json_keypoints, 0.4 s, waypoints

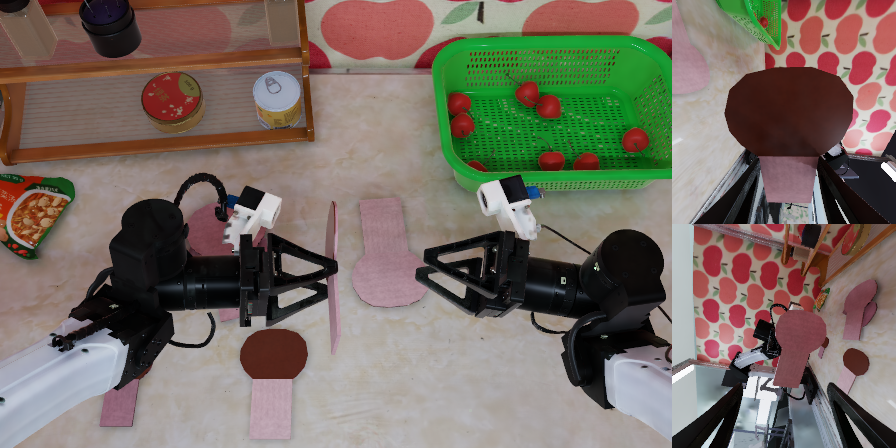R 280 -102 232, 19 98 1, 20 -3 -98, 87. L 277 17 209, 8 -99 -14, 5 -14 99, 57. Camera 0 1 848, 48 0 -88, -1 -100 0
{"right": {"points": [257.8, -219.9, 231.3, 269.5, -100.2, 284.3, 290.7, -103.7, 179.7]}, "left": {"points": [267.4, 135.6, 225.7, 279.3, 12.0, 246.8, 275.5, 22.6, 170.6]}}

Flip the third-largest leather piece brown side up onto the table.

{"right": {"points": [270.4, -268.7, 229.8, 280.4, -146.7, 280.8, 325.0, -159.7, 177.4]}, "left": {"points": [228.5, 75.2, 208.8, 243.0, -31.2, 145.8, 228.3, 14.9, 99.9]}}
